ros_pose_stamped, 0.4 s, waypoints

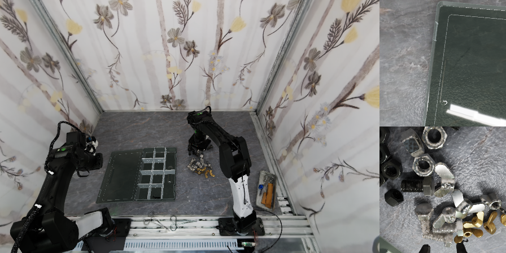R 350 -125 99, -8 1 -100, -51 -86 3, 20. L 238 365 162, 32 5 -95, 16 -99 0, 20. Camera -130 -74 887, 64 0 -77, -1 -100 0
right_pose: {position: {x: 0.3496, y: -0.1247, z: 0.0990}, orientation: {x: 0.964, y: -0.262, z: -0.040, w: 0.007}}
right_gripper: {position: 0.0199}
left_pose: {position: {x: 0.2384, y: 0.3651, z: 0.1619}, orientation: {x: -0.983, y: -0.079, z: -0.164, w: 0.013}}
left_gripper: {position: 0.0200}

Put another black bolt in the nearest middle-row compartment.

right_pose: {position: {x: 0.4209, y: -0.1894, z: 0.0742}, orientation: {x: 0.858, y: -0.513, z: -0.005, w: 0.005}}
right_gripper: {position: 0.0196}
left_pose: {position: {x: 0.2384, y: 0.3651, z: 0.1618}, orientation: {x: -0.983, y: -0.079, z: -0.164, w: 0.013}}
left_gripper: {position: 0.0199}
